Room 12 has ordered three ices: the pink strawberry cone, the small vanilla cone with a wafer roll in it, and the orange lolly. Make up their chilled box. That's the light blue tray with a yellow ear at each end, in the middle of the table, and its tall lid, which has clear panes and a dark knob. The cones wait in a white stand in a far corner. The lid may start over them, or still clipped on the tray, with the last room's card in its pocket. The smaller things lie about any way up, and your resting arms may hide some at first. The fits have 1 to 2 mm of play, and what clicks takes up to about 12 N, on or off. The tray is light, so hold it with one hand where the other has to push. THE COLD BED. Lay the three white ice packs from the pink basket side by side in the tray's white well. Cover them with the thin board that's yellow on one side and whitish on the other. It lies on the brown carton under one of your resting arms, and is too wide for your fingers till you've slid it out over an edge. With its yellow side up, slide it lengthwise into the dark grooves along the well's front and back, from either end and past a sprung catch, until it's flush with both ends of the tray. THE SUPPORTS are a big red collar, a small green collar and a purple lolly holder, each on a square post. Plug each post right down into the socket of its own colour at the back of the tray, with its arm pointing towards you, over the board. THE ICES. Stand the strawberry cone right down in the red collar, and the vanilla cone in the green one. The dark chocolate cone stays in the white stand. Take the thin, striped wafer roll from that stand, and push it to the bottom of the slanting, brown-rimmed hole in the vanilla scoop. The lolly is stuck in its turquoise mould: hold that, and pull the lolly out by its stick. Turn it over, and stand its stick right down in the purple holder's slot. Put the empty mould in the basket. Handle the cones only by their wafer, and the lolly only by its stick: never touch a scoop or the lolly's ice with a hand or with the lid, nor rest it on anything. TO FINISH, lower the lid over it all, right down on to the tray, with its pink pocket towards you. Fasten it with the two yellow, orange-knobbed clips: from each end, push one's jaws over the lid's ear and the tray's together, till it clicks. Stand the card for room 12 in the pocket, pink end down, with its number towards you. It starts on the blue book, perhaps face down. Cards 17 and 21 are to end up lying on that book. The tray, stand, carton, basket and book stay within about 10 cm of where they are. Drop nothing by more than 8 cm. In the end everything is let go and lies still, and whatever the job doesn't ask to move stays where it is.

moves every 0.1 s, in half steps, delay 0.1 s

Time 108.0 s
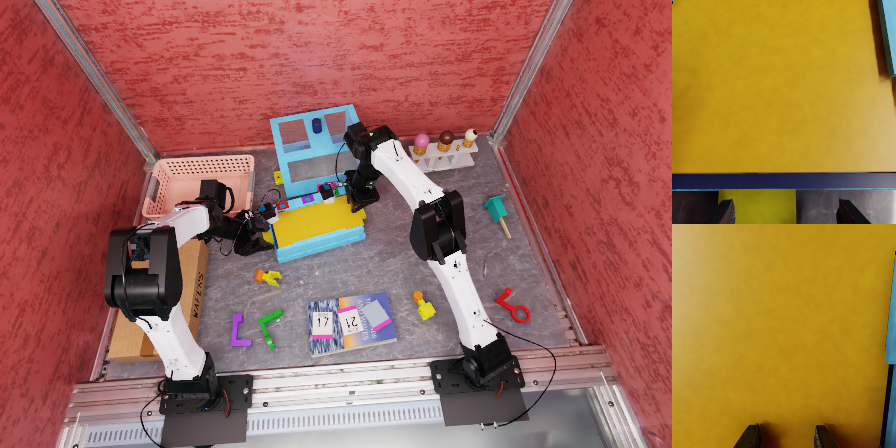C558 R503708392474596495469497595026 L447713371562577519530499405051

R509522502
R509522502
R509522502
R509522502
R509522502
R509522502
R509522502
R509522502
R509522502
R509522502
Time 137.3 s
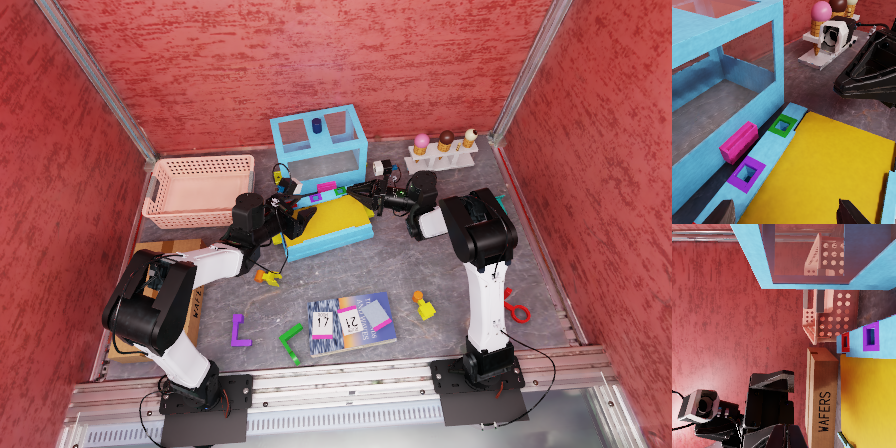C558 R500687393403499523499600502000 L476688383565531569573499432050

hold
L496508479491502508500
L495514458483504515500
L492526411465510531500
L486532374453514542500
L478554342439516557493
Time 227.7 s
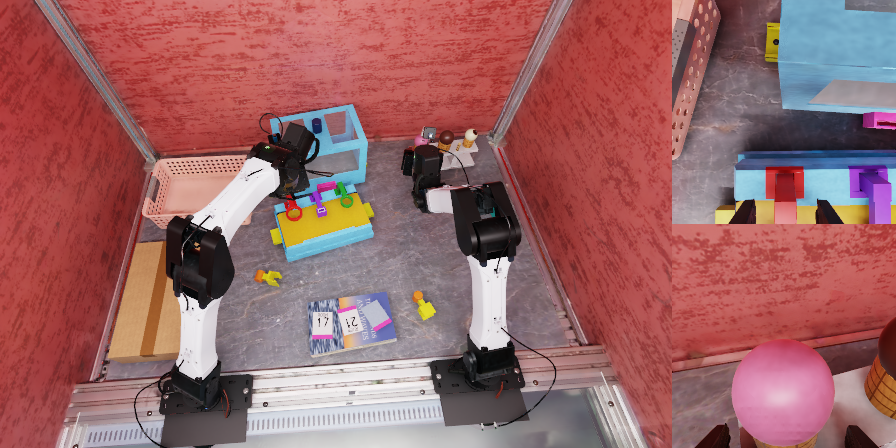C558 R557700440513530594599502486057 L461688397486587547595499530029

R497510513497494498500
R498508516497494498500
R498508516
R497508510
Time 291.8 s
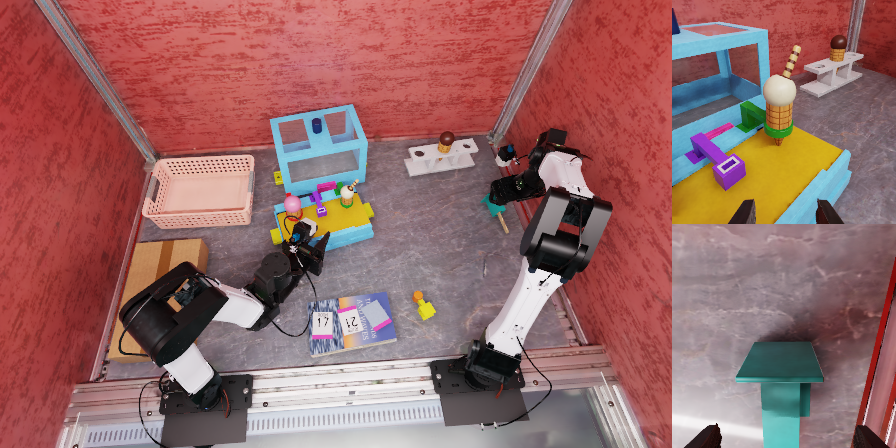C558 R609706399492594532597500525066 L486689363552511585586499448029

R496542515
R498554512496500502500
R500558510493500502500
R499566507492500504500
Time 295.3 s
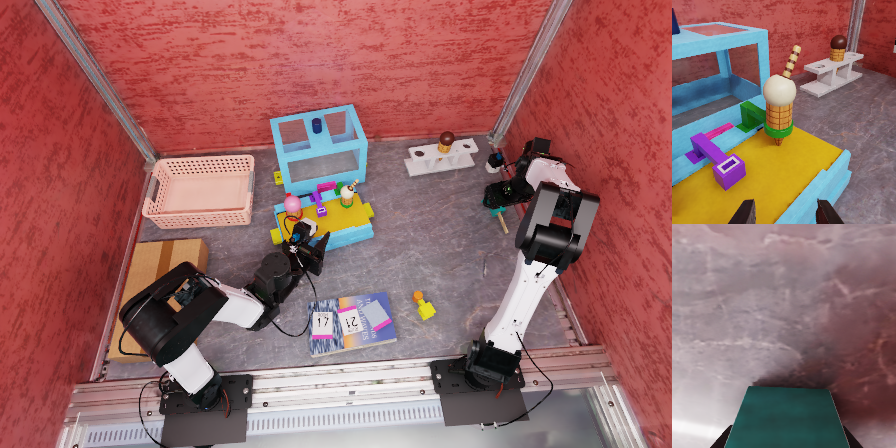C558 R607718403491595531597501525044 L486689363552511585586499448029

R502498501501500498482
R502498501501500498491
R502498501501500498491
R500476500501500498491 L510482497501498496500
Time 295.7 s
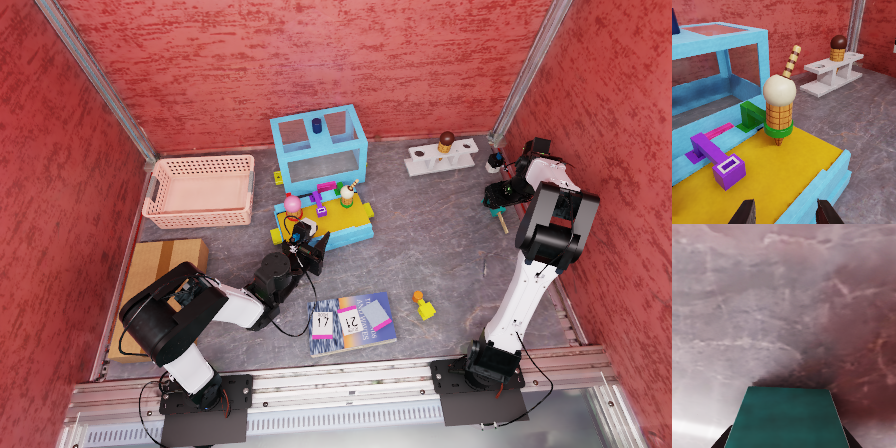C558 R607718403491595531597501525044 L486689363552511585586499448029

R500454500 L518466494502496494500
R484412500507498501490 L537430486504494488505
R471372505513494503490 L547398483507490482505
R441336507526488506490 L553376481507486478508
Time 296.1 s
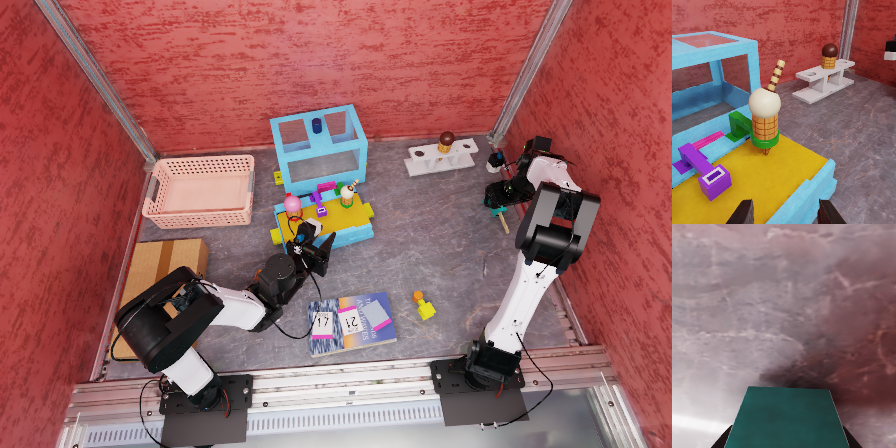C558 R607713401491595530597501525044 L492680360553506584585497447034

R413320510537482509490 L552374483506484477505
R388324503540476514490 L552380483502480478507
R377340494539474518490 L549384483499480479505
R374360484535472520490 L547388483501480480505
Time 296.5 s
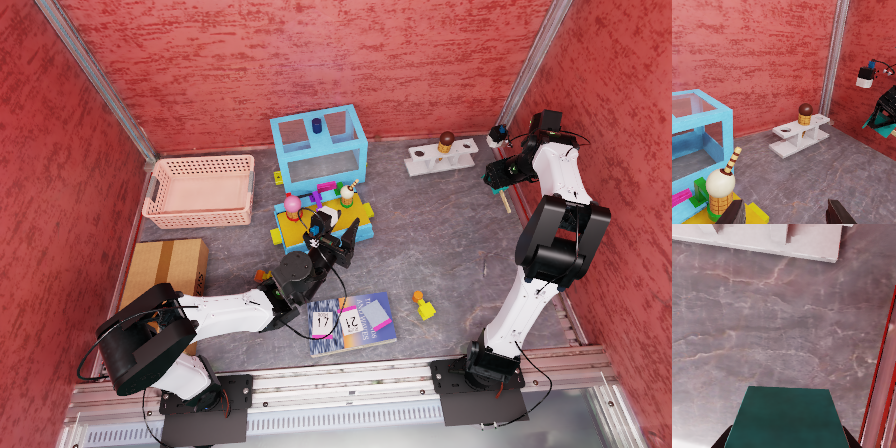C558 R594684403487587548594495535044 L504657355550492586585488449042

R374370481534472522490 L540392486499480482500
R371370479532472523490 L532410489500480484500
R368366476534470525490 L526428493499482489500
R366366469536468526490 L520460498497486495500
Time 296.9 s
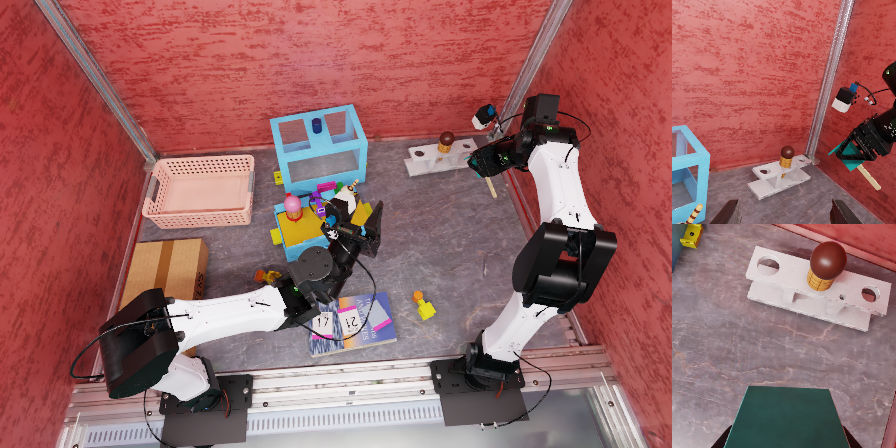C558 R576664400473576560588494547044 L512637351544482588585478453044

R365366464537466527490 L517484504494488501500
R363368457539464528490 L511504506493492505500
R363370454540462530490 L508512506495494506500
R360374447542460531490 L506516505495496506500
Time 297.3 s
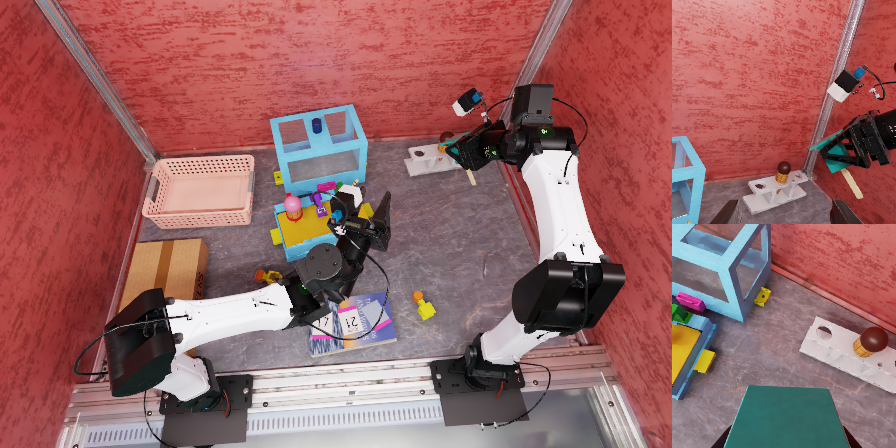C558 R556645393456561566579492561044 L513633351540482590587476457044

R361376443542456531490 L506514505498496506500
R360382432543452532490 L509512505498498506500
R362386423546450532490 L509512505496498505500
R366400411547446535490 L507508503
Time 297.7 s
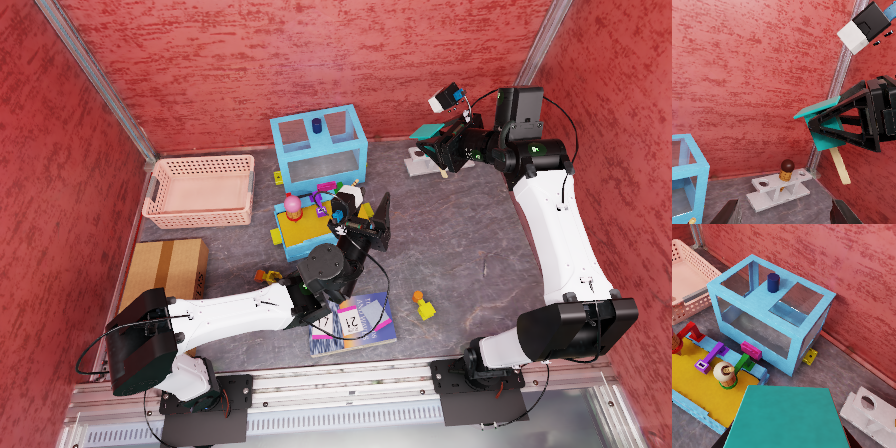C558 R534631382435542563565488575044 L514634352539483591588476458044

R372406403549442534490 L504502501
R392420408546446532490
R409432415545448531490
R436444433536460526490
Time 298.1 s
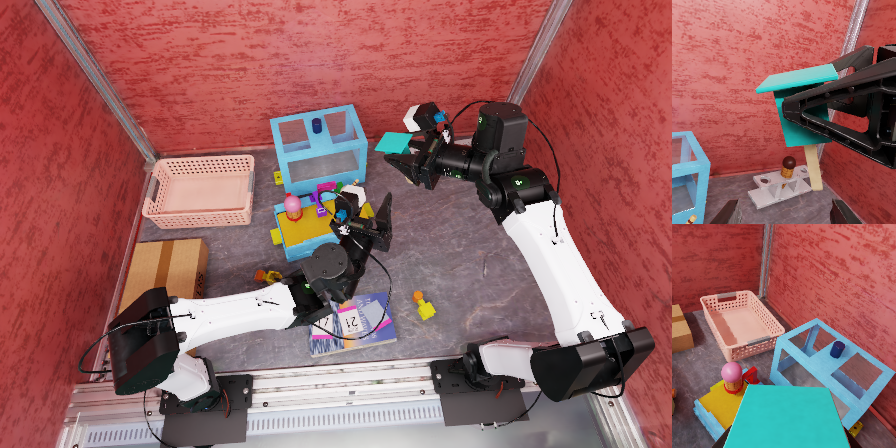C558 R518624369417524550547481586044 L514635352539484591588477458044

R454454448531468522490
R472458468523478516490
R483464479517486511490
R491468485511492509490
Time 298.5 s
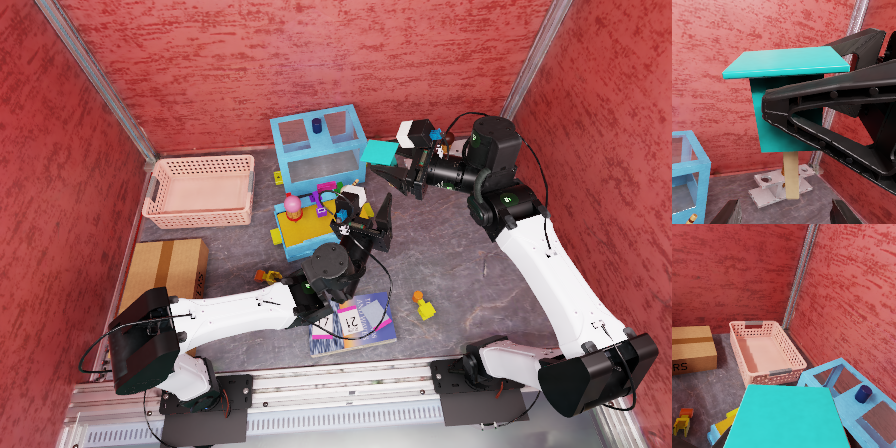C558 R512621362410513541537475590044 L514635352539485591588477459044

R492474488508494506490
R492478488508494506490
R493480489506494505490
R495482491505496504490
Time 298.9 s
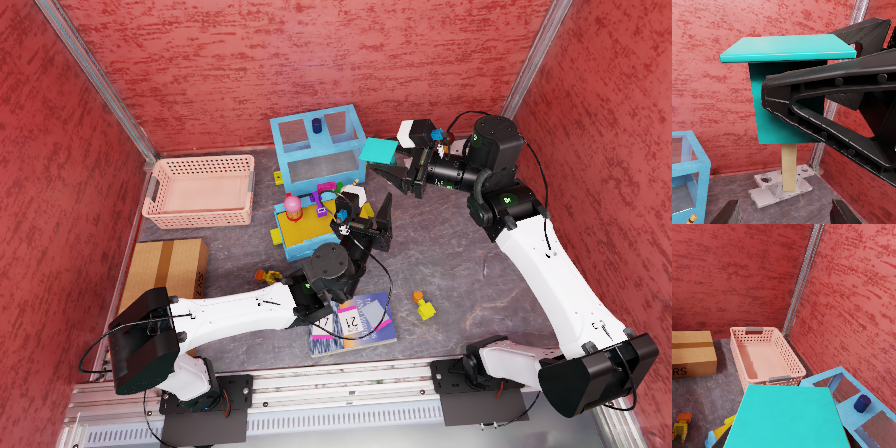C558 R512619361409510539536473590044 L514635352539485591588477459044

R498488493
R498492496
R500494500
hold
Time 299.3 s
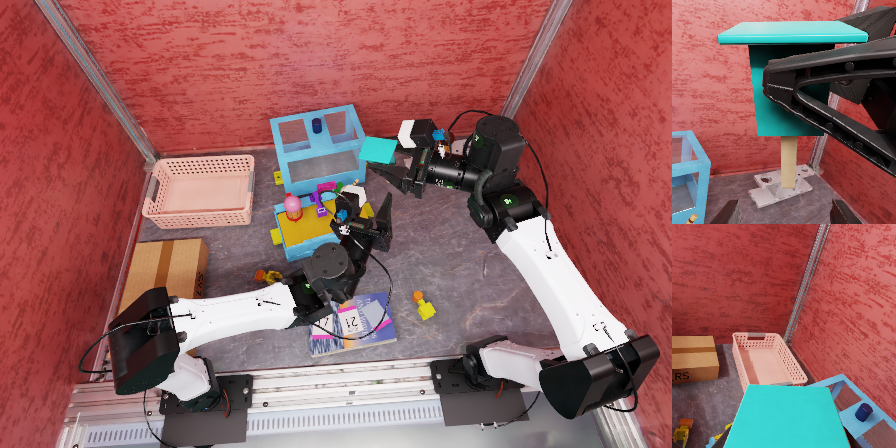C558 R511618360408508538535472590044 L514635352539485591588477459044

hold
L506494515
L511490532
L516490541
L515496542
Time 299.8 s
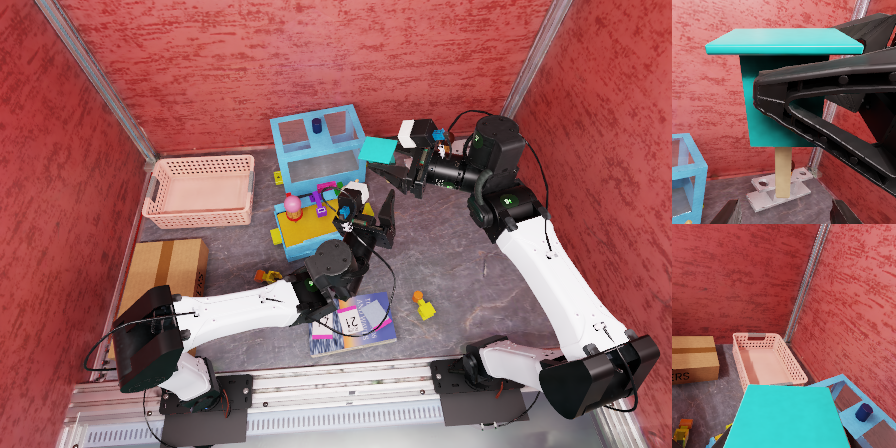C558 R511618360408508538535472590044 L516633355538484591588476459044

L512500533498502503500
L513502526496504505500
R500504503 L511502522498504503500
R500504503 L510504523
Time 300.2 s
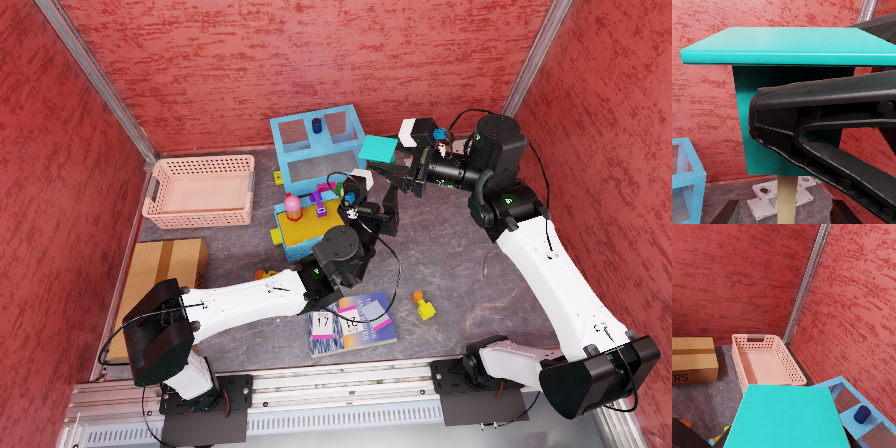C558 R511617360408508538535472589044 L518632359537484592588476460044

R500506503 L509508520
R500504503 L509506520
R500504503 L508504519
R500504503 L508500519
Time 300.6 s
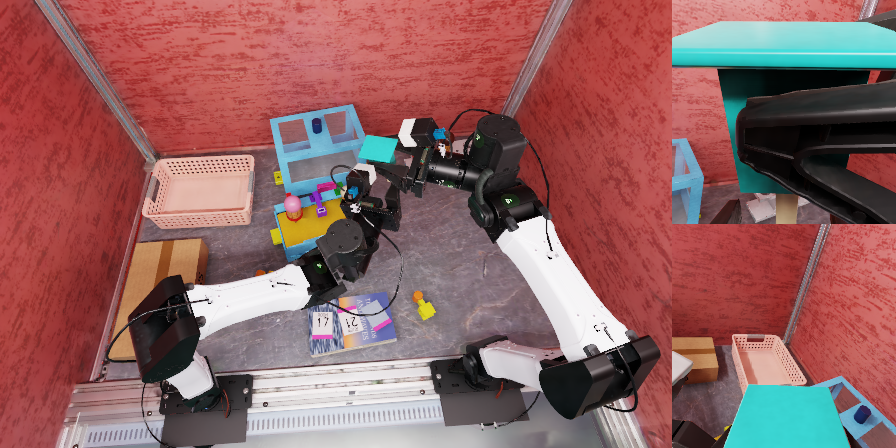C558 R511617360408508538535472590044 L519632362537485592588476460044

R500504503 L506502515
R499504502 L504502511
R500504500 L502500507
R500504500 L501498506
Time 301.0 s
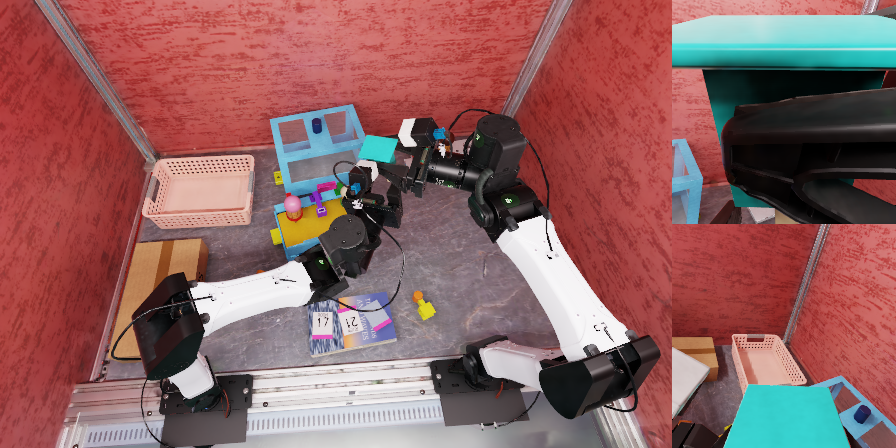C558 R511617360408508538535472590044 L519632363537486592589476460044

L501498506
L501498506
L501498506
hold
hold
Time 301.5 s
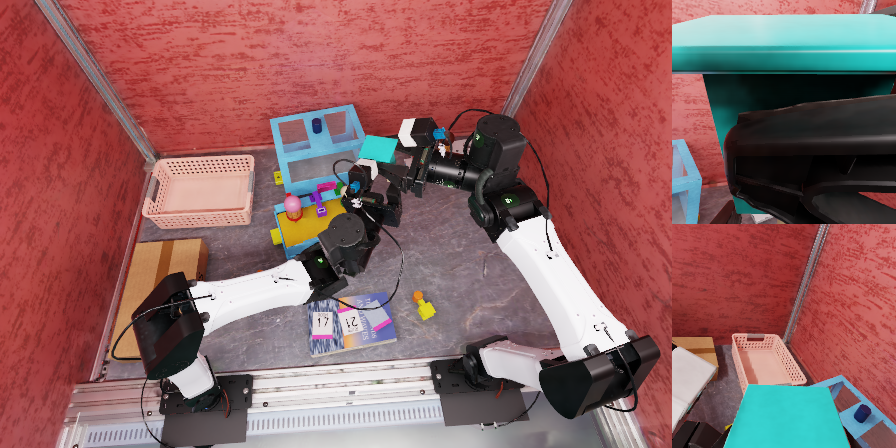C558 R511617360408508538535472589044 L519633364538486591588477459044

hold
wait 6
L498496499500500500491
L498498499500500500491
L498498499500500500482
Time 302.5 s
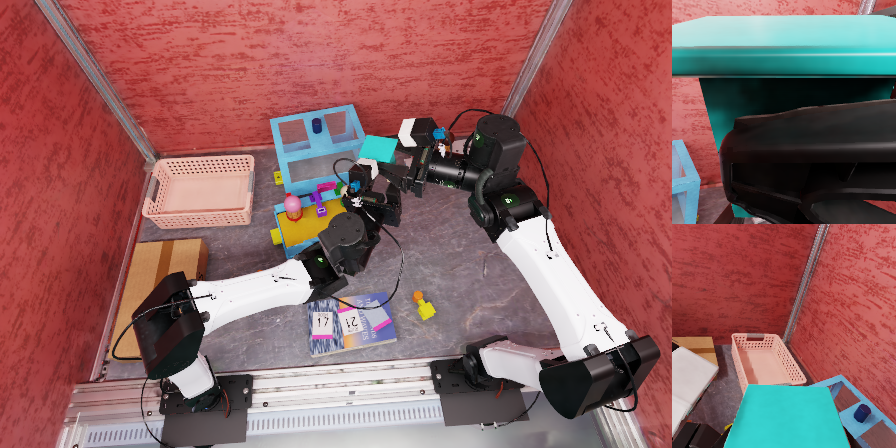C558 R511617360408508538535472589044 L520632364539486591588477459036

L498502499500500500482
L498502499500500500482
L498502499500500500485
L498502499500500500488
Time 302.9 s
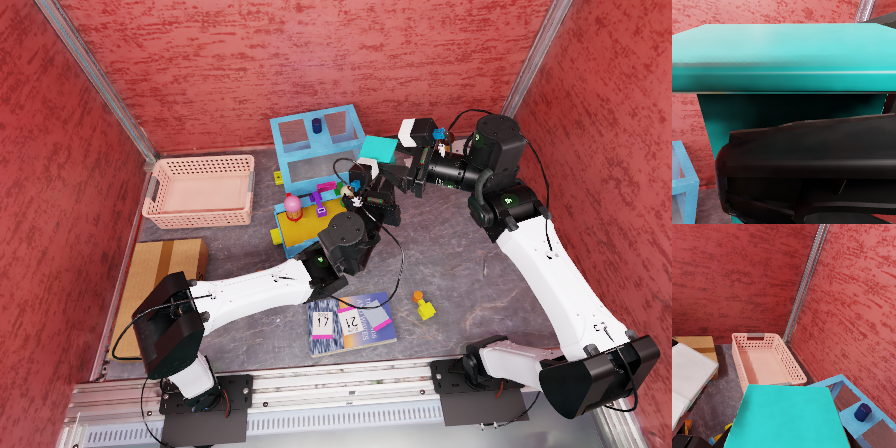C558 R511617360408508538535472590044 L520632364539486591588477459013

L497502500500500500491
L497502500500500500491
L497502500500500500495
L498502499500500500495
L498502499500500500495
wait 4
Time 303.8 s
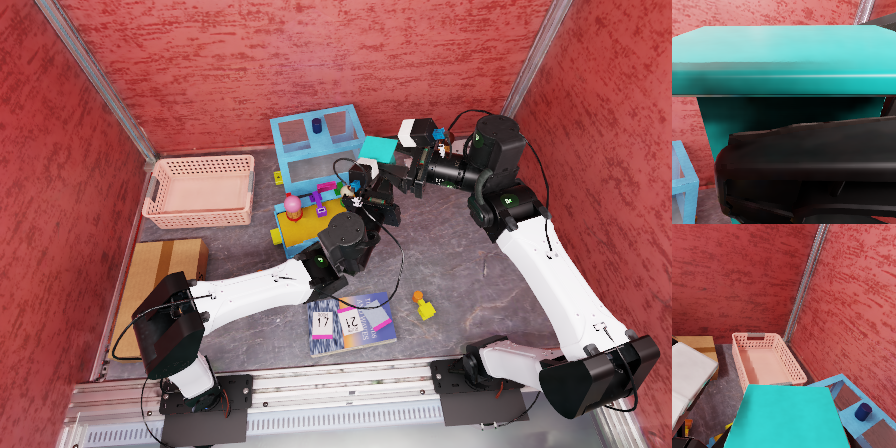C558 R511618360408509538535473590044 L520632364539486591588477459010

hold
hold
R500498500502500501514
R502498501502500501514
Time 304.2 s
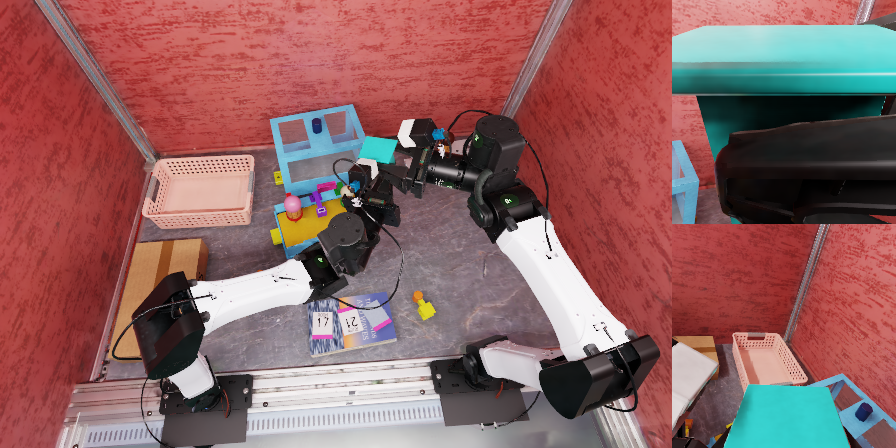C558 R511618360408509538535473590046 L520632364539485591588476459010

R502498501502500501511
hold
L500496500
L500496500
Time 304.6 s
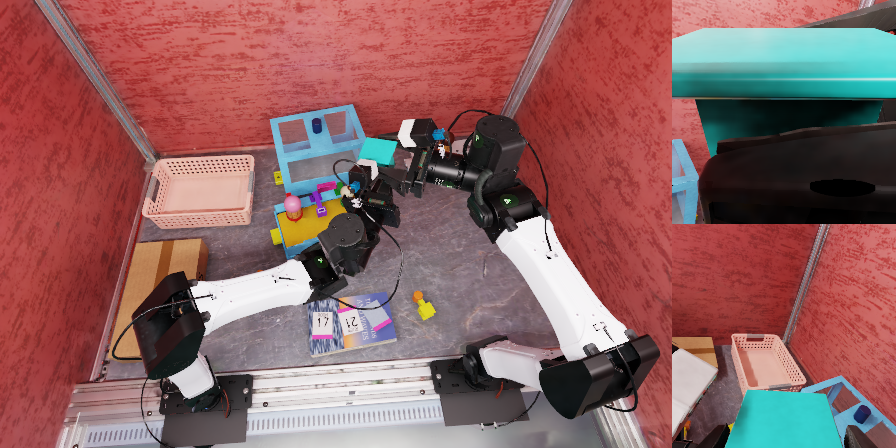C558 R511617360408508538535472589056 L520633364539486591588477459010

R505504504 L498496499
R509506507496502502500 L500496500
R508506506 L500496500
R509508507 L500496500
R511506506495504503500 L500496500
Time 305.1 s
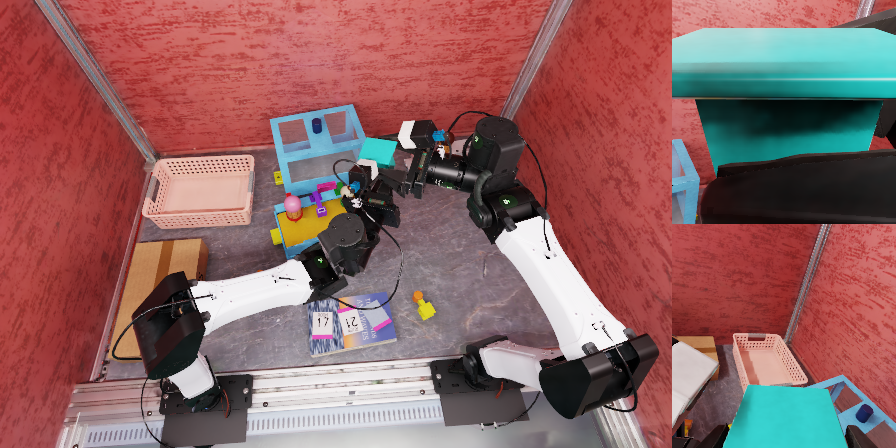C558 R511619360408508538534472590056 L520633364539486591588477459010

R509504505495504503500 L500496500
R506500502 L500496500
R505496504 L500496500
R505498504 L500496500
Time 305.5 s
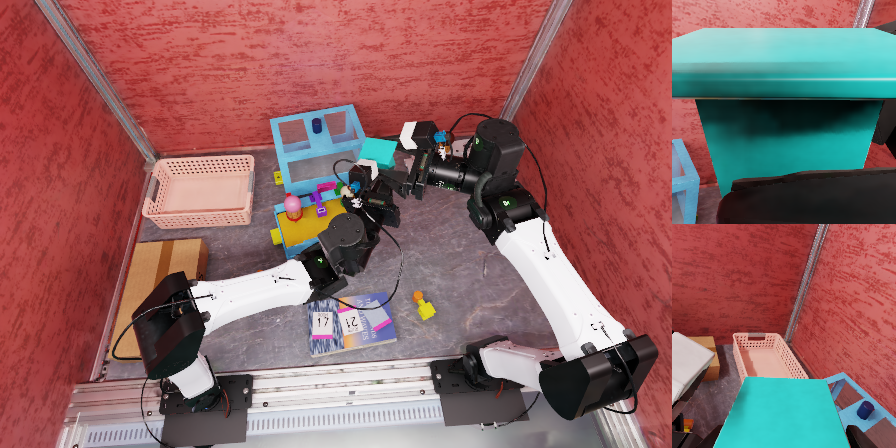C558 R512619361408507538535474590056 L520633364539486591588477459010

R505500504 L500496500
R505500504 L500496500
R503500502 L500496500
L498496499
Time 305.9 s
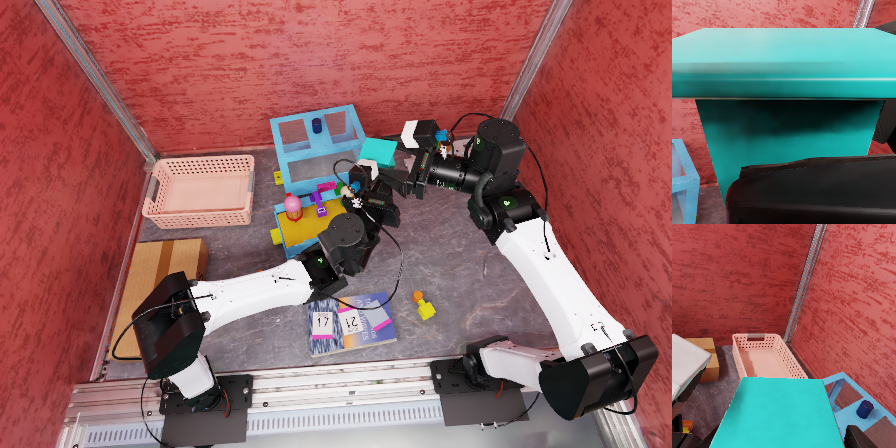C558 R512619361408507539536475590056 L520633364539486591588477459010

L498496499
L500496500
L500496500
L500496500
L500496500
R500500500501500498491 L500496500
R500500500501500498491
R500502500501500498482
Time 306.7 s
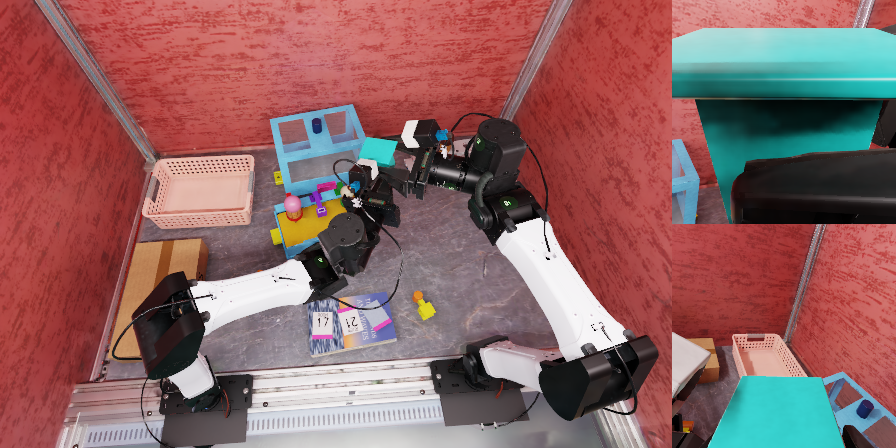C558 R512619361408507539536475590048 L520633364539486591588477459010

R500500500501500498482
R500500500501500498482
R500500500500500500482
R500500500500500500482
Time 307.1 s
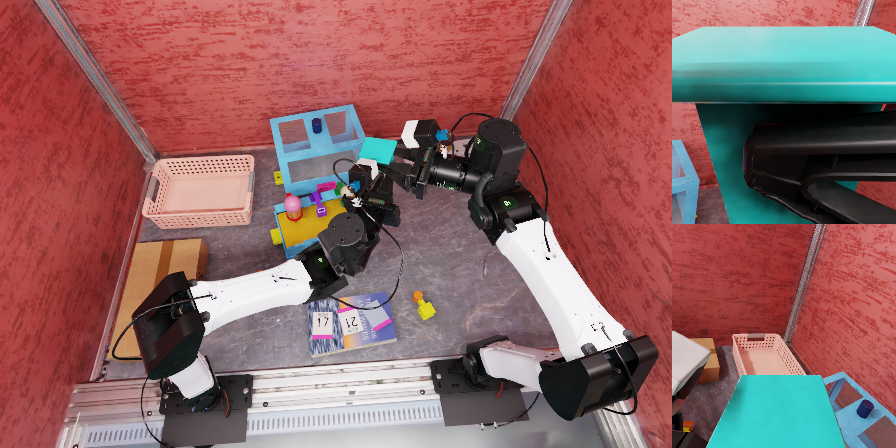C558 R512619361408507539536475590030 L520633364539486591588477459010

R500500500500500500482
R500500500500500500491
R500500500500500500491
R500500500500500500491
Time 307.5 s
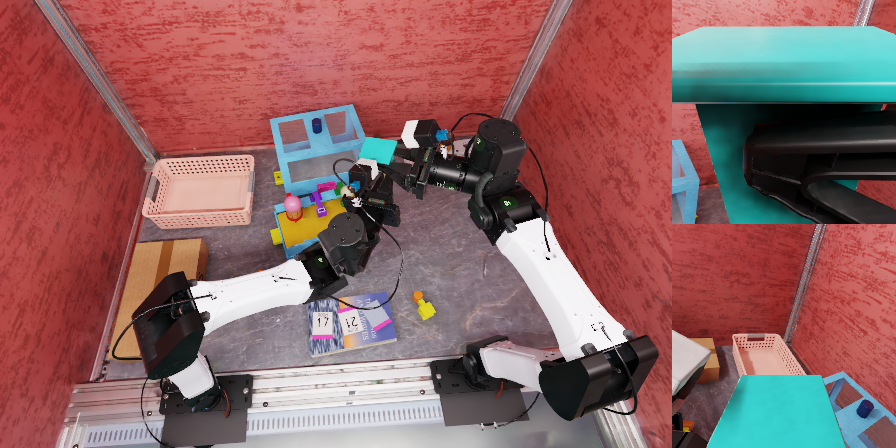C558 R512619361408507539536475590030 L520633364539486591588477459010

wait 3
R498484493509496502490 L506526502495500509491
R494466485515494504490 L513552503492502517491
R493448477522492507490 L520582503484504526491
R494428469531490509490 L526610503480504535491
R495422468532490511490 L527620501478504537491
R495404458541488512490 L530648501474506546491
R495404458541488512490 L527646501475506544491
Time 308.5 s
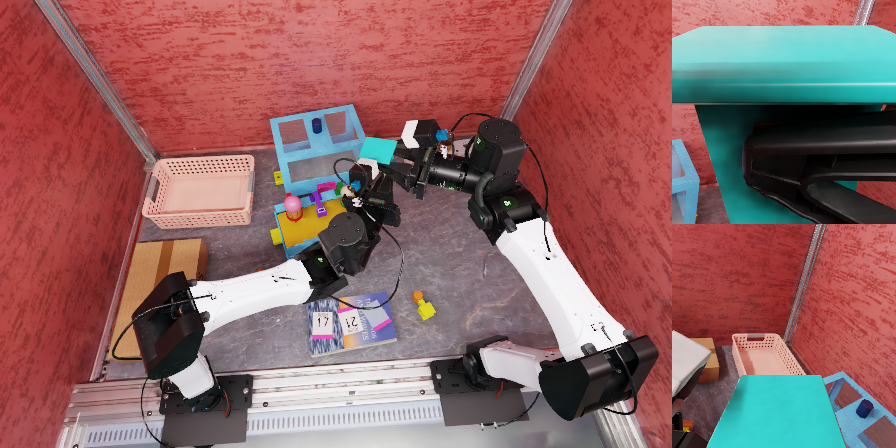C558 R512619361408507539536475590030 L520633364539486591588477459010

R496406461541488512490 L526644503475506544491
R496406461541488512490 L526642503475506544491
R496406461541488512490 L527642501475506544491
R497406459541488512490 L527642501475506544491
R496406461541488512490 L527642501475506544491
R496388451549486516490 L527672501470506553491
R495390452550486514490 L525668504472504552491
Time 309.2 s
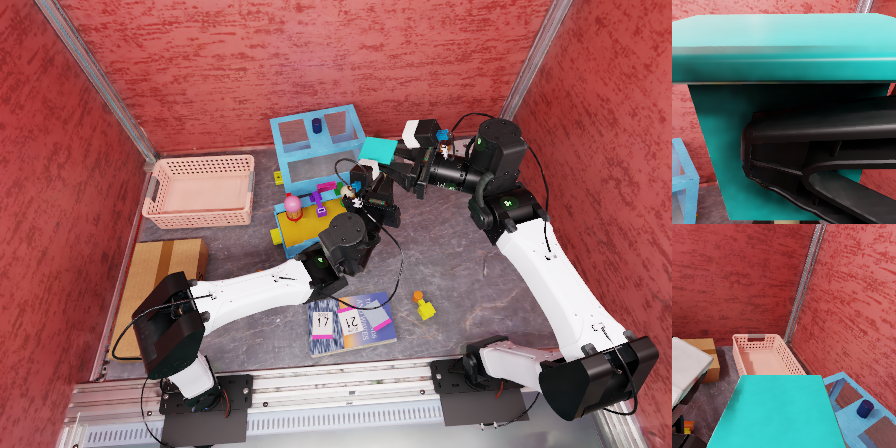C558 R512618360408506538535475590030 L521636364541489591588479458010

R497400459547490512490 L519646502474502546490
R498434473534494509490 L504584501483500530490
R495492503509500502490 L497500498498498506490
R489524530494502501490 L497472498502498497491
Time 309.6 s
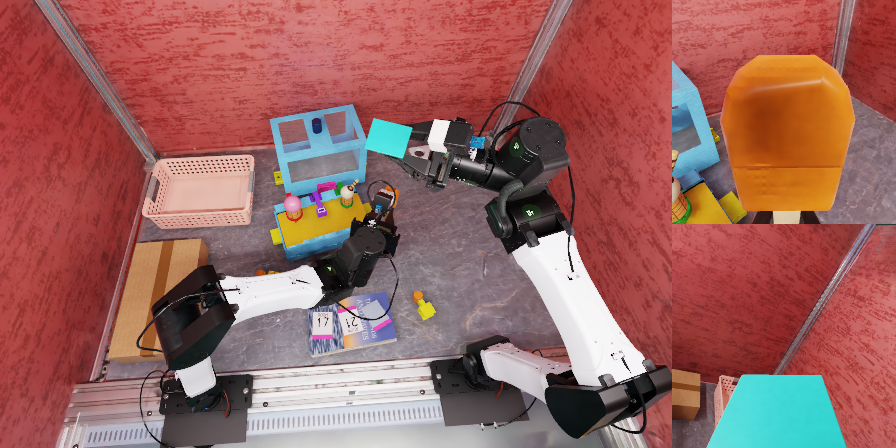C558 R513595346405486527530448580030 L524667363543520588590500456010

R490528535490504500490 L496478499502496497490
R491522531493504499490 L496488499503496500490
R492520529492504501490 L496494499502496501491
R492520529492504501490 L497492500503496500491
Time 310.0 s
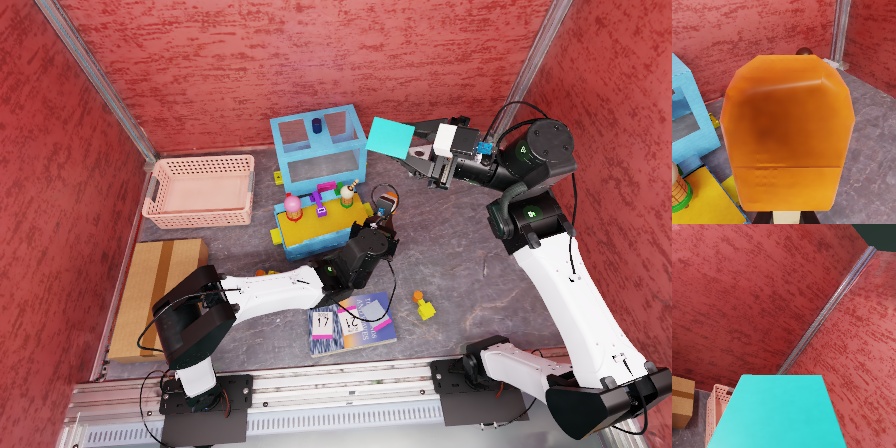C558 R513592344404483524529443577030 L523673362542527587589505455010

R493526535487506500490 L499478502504496495491
R494528536486506499490 L499468502506496492491
R493530538484506500490 L500462503507496491491
R493530538483506499490 L500462503507496491491
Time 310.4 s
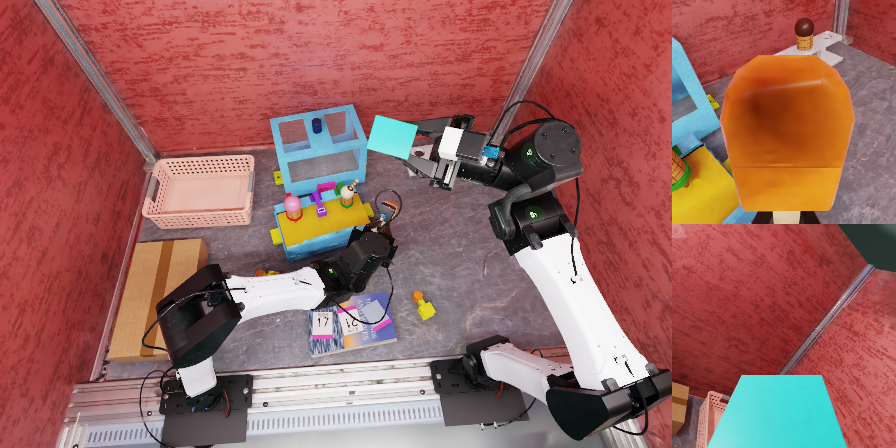C558 R513589342404481521528438573030 L522679362541533585588508454010

R492534542480508499490 L502458504509494489491
R493536543478508498490 L503458505509494489491
R492536545480508499490 L502458507510494490491
R492534545480508499490 L502458507510494490491
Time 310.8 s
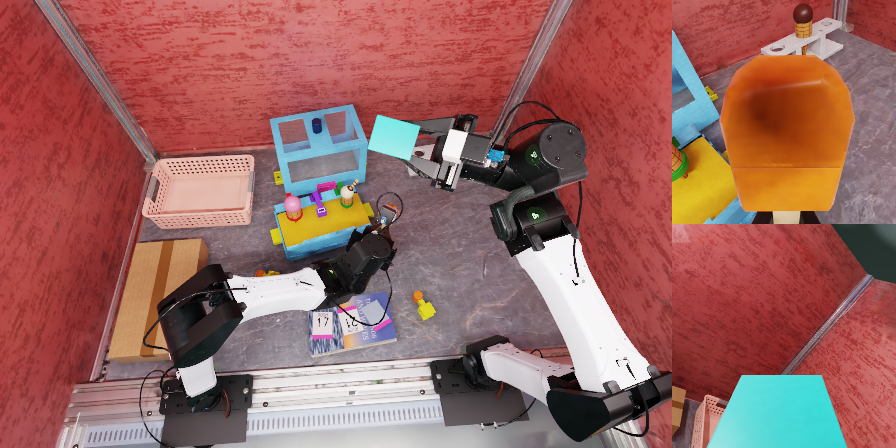C558 R513588340404479519528436572030 L522681361541536584588510453010

R492536545480508499490 L501454508510494487491
R493538548477508500490 L501450508511494486491
R491540549476508498490 L504446508512494484491
R492544552474508497490 L504442508512494484491
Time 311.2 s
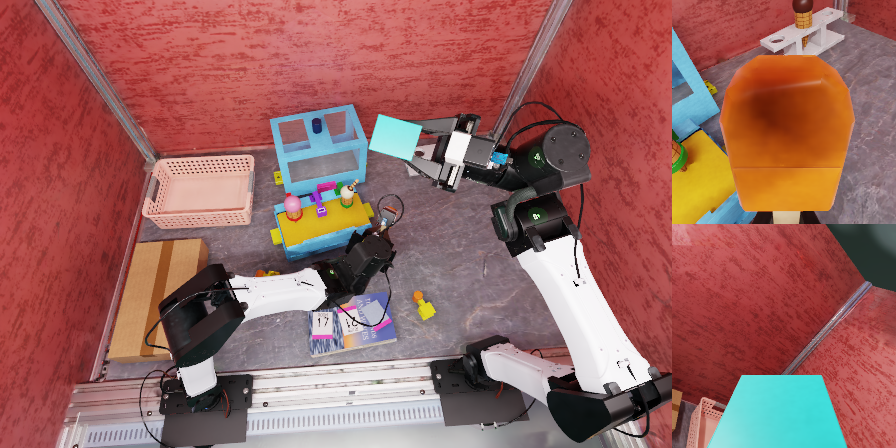C558 R513586339404478518528434570030 L522684361540538583587512453010

R490546554471508498490 L505440509514494483491
R490546554471510498490 L505440509514494483491
R490544554473510499490 L504440511514494483491
R493540548476508498490 L504440511514494483491
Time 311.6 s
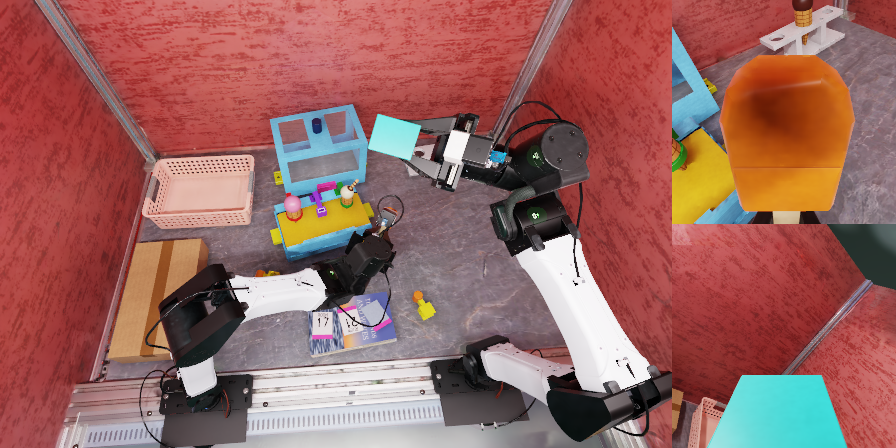C558 R513588341404479520529437572030 L522683360540538584587511453010

R497532533483506499490 L503444510512494484491
R499518517491504498490 L501450508510494487491
R502504504 L501458506507496491491
R502496497 L502464504506498492491
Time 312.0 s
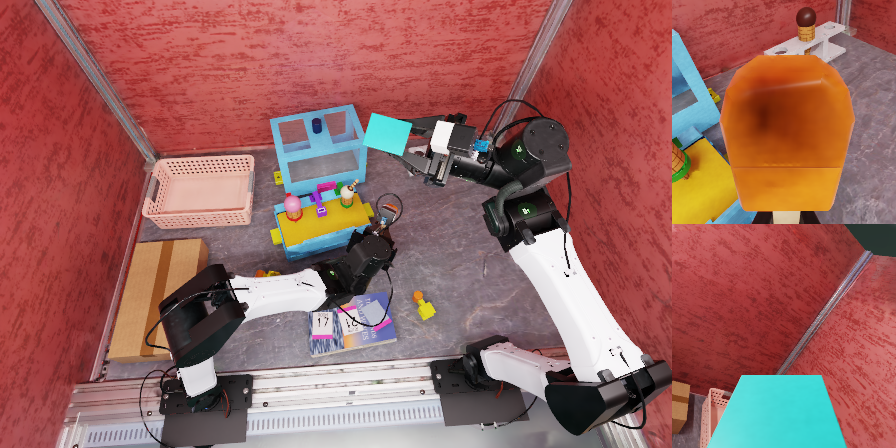C558 R512593346405482525531444577030 L522680361540533586589510455010

R501494496 L502472501504500495491
R502494494 L502484501
R501494496 L500496500
R501494496 L500506500
